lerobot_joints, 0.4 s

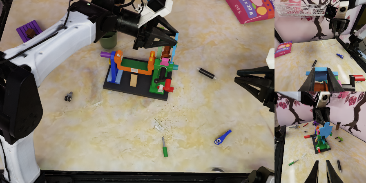R joints -22 66 51 -58 -72 -71, 248 -231 234, 45 84 -30, 88 -47 0, 18. L joints -28 118 99 -21 68 39, 363 -69 237, -19 -95 -25, -98 20 -2, 25. Camera -2 12 712, 41 1 -91, 1 -100 -1
{"right_j1.pos": -22.4, "right_j2.pos": 66.2, "right_j3.pos": 51.0, "right_j4.pos": -57.6, "right_j5.pos": -72.2, "right_j6.pos": -71.4, "right_grip.pos": 19, "left_j1.pos": -28.4, "left_j2.pos": 117.6, "left_j3.pos": 98.6, "left_j4.pos": -21.1, "left_j5.pos": 68.4, "left_j6.pos": 38.5, "left_grip.pos": 27}

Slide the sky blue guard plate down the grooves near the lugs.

{"right_j1.pos": -22.4, "right_j2.pos": 66.2, "right_j3.pos": 51.0, "right_j4.pos": -57.6, "right_j5.pos": -72.2, "right_j6.pos": -71.4, "right_grip.pos": 19, "left_j1.pos": -28.2, "left_j2.pos": 118.1, "left_j3.pos": 95.7, "left_j4.pos": -17.2, "left_j5.pos": 68.6, "left_j6.pos": 38.0, "left_grip.pos": 0}
